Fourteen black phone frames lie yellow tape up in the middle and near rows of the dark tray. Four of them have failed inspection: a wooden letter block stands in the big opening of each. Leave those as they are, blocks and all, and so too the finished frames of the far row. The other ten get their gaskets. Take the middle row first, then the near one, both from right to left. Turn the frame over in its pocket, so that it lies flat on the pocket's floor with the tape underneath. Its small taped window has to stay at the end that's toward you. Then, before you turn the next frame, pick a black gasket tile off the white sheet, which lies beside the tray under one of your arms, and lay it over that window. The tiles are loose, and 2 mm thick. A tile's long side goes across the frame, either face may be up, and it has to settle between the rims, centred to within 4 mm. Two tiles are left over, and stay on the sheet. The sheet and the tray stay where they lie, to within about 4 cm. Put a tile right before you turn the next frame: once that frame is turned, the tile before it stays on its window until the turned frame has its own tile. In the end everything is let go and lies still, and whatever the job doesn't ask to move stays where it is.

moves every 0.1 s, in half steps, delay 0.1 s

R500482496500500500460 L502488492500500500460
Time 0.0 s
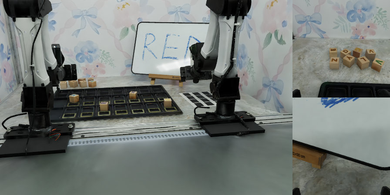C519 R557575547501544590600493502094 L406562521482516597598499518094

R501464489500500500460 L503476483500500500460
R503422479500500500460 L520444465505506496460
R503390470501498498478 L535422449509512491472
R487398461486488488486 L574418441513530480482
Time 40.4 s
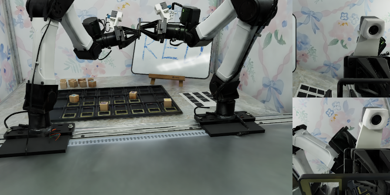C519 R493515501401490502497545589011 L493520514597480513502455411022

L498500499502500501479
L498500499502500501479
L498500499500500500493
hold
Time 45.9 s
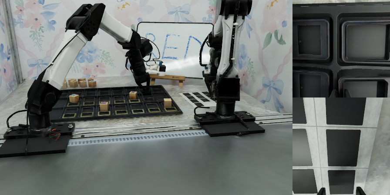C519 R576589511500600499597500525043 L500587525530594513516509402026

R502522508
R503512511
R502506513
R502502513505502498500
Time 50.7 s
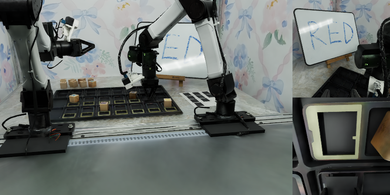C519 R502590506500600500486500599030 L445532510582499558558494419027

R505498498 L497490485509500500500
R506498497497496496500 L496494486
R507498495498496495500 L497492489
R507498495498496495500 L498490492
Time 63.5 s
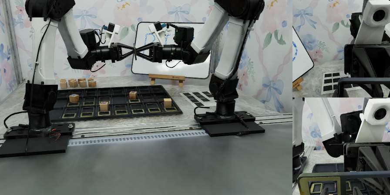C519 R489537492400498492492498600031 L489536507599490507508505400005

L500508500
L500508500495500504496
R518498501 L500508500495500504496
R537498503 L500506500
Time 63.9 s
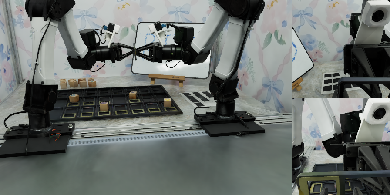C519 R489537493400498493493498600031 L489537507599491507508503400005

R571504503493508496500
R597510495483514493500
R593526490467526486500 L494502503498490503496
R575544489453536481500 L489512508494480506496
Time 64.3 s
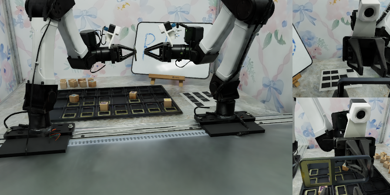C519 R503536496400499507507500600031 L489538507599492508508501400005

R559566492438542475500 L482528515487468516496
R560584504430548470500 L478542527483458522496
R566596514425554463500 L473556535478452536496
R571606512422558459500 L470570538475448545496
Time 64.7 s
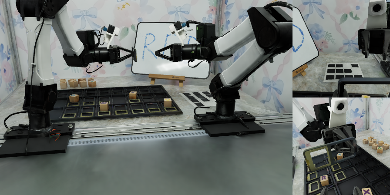C519 R512540494404511526528519594031 L486540507597502523523497403005

R573600509423556457500 L468582537472452558496
R577590506427556455500 L468592533469456568496
R580586504431554452500 L465592533470466577496
R583582498433550449500 L462586531472474583496
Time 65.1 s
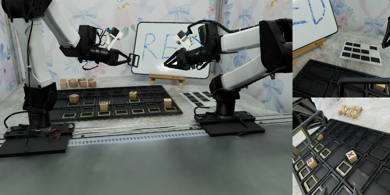C519 R523553496420542542558539572031 L482550512586532541545495411005

R587580496436546446500 L459584525475484587496
R588578494436542442500 L456586517473492590496
R589576492440538439500 L456594510469502593496
R588568490443534438500 L451598505468508594496
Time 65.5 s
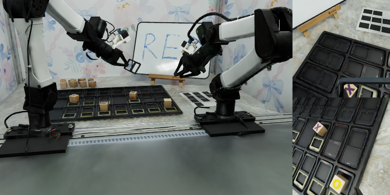C519 R534565497446575538582537544031 L478556517564565541550506414005

R587562491447528438500 L450594499467514592496
R587556491452522439500 L450584495468520590496
R581548495457516442500 L451576493468526585496
R576542495461512444500 L452568492469530581496
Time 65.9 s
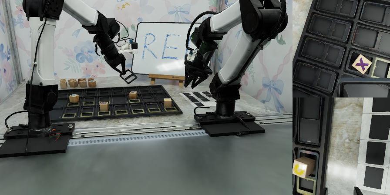C519 R546576496477596517595518524031 L474566520534590527538513409005

R559544496471508454500 L453570490471530573496
R548552497478504465500 L456574489472530567496
R529550498489502478500 L462584486476524551496
R516546500497502489500 L470588488481518538496
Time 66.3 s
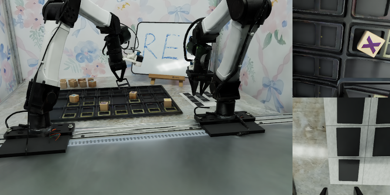C519 R554584496497600504598502521031 L470576521508599513521511403005

R507534499 L478576490487510523496
R503526502 L487564495492506514496
R501514503 L493552496495502509496
R500510500 L497546498496500507496
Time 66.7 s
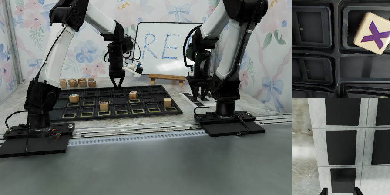C519 R554588496499600505598500521031 L467583519500600509516509402005

R502506497 L498538499497500505496
R501506494 L498534499497500505496
R503506490 L499530497495500504496
R503506490 L499528497494500506496
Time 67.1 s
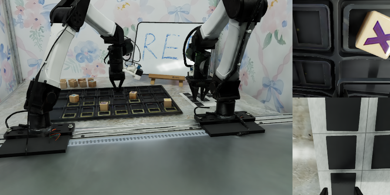C519 R554588497498600506598500521031 L467585520500599510516510402005

R503504490 L498528495494500506496
R501502494 L498528495494500506496
R500502496 L499520497
R500500496 L501510498
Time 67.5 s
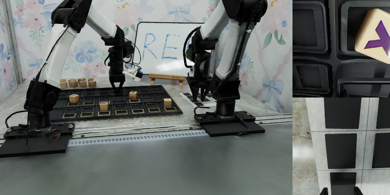C519 R554589497499600505598500520031 L467588519498600508516508402005

R500500496
L501496503
L501496503
L501496503
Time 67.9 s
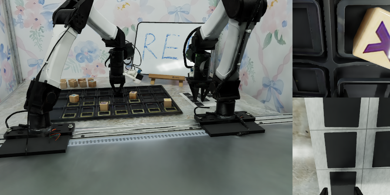C519 R554589496499600504598500520031 L467588519497600507515508401005

L501496503
L503496504
L501498503
hold
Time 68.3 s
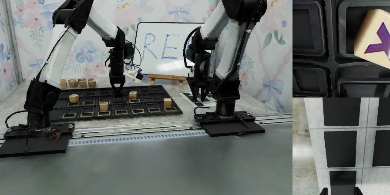C519 R555589496499600504598500520031 L467588519498600508515508402005

hold
hold
R502508501500500500513 L499502497498500499523
R503516502500500500513 L499500497500500500523
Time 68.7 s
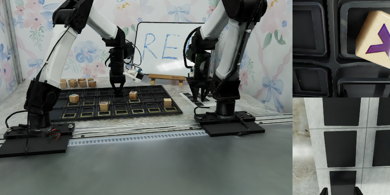C519 R555589496499600504598500520033 L467588519498600508515508402007

R503522504501500498507 L499500497500500500517
R502522508
R500514512
R499506513
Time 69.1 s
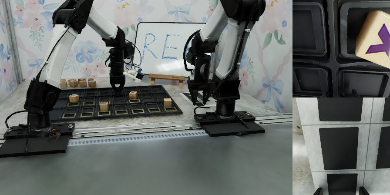C519 R555592495500600502598500520043 L467588519498600508515508402027

R499502513
R500502512
R500502509
R500502509
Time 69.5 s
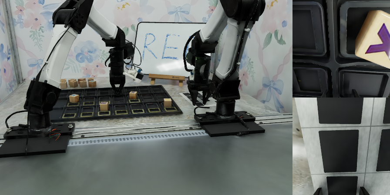C519 R555592495500600503598500520043 L467588519498600508515508402027

R501502507
R502502505
R503502504
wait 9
R501502503500498500480
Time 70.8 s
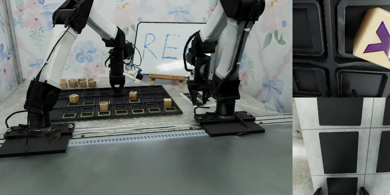C519 R555592495500600503598500520043 L467588519497600508515508401027

R501502503500498500480
R502502501500498500488
R503502499498498499494
R503502499498498499494
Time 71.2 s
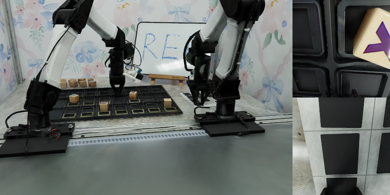C519 R555592496499600503598500519030 L467588519498600508515508402027

R503502499498498499494
R503502499498498499504
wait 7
R503484499 L500482500
R503466499 L500464500
R500424500 L499420502500496496500
R496384503503496499500 L498380503502494492500
R465382501502472501500 L488376500510478474500
R440404489497450498500 L475392491514464458500
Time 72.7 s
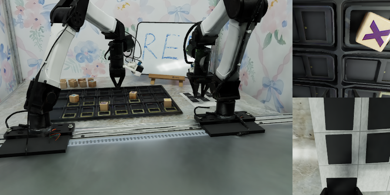C519 R554579500499600509598499521030 L468574521502599513518512402027

R413452475489430496500 L461424483514452446500
R405480472487422495500 L463446493515448440500
R398496482490420497500 L476452507521450434500
R388496492496420500500 L485446515526452430500
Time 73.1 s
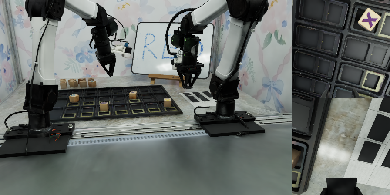C519 R539575497499600503583499556030 L458563514521595523544512411027

R374492500499420502500 L487436520530456425500
R359492506500418504500 L486426524535458421500
R348492509502420505500 L483418527538464420500
R343494506499420506500 L481412526540468419500
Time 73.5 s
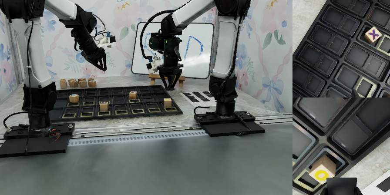C519 R518576498500600501553499585030 L452556512542580543568504427027

R341494503499422506500 L476402526543474419500
R339494502499424506500 L474394522548478419500
R348494497498428503500 L469386519550486423500
R355496492496432500500 L466378515554494427500
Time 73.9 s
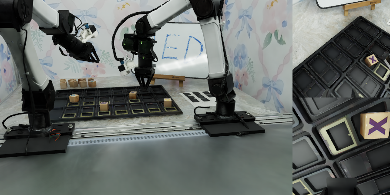C519 R491577500497600503518498598030 L445546512557551565579488440027

R378508489494442499500 L465376513554504436500
R399518485493448496500 L467378507553510447500
R444538482491464495500 L474392501547514462500
R470550481491476495500 L481408496542516473500
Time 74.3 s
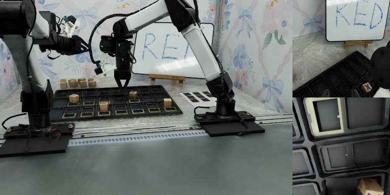C519 R472581502496600503492497600030 L437533514564519574577478440027

R492548482492486498500 L488422493535516483500
R493540484493490501500 L485436494530516487500
R494532483495492502500 L489456496522512494500
R493524484495494502500 L493476501514508496500
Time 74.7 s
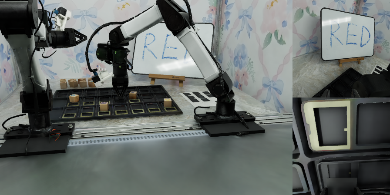C519 R472587501498600502488498599030 L435524513569503573572480433027

R493516484495494502500 L497490501508506498500
R494510483493494501500 L495496504504502500500
R496508482493496501500 L494500506
R498508483494496499500 L493502508
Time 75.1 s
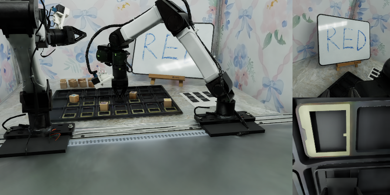C519 R471588502497600502488497599030 L436522512570501571570481431027

R499506481494496499500 L493500508
R499506481492496498500 L494500506
R499506481492496498500 L496496503
R500504484494496499500 L499496502
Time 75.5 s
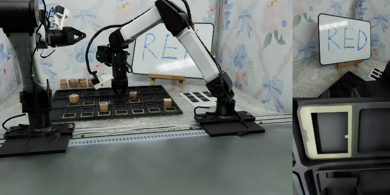C519 R471589501497600501487499599030 L435523513570501571570481431027

R501500489 L500496500
R500496496
R501496498
R500496500
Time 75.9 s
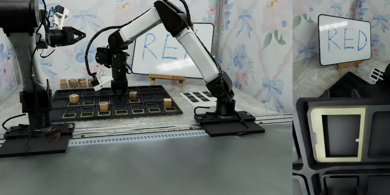C519 R471590499497600499486501599030 L435523513570501571570482431027

R499496502
R499496502
R499496502
R498496503
R499496502
R499496502
R499496502
R499496502
R499496502
R499496502
R499496502
R499496502
R499496502
R499496502500500500514
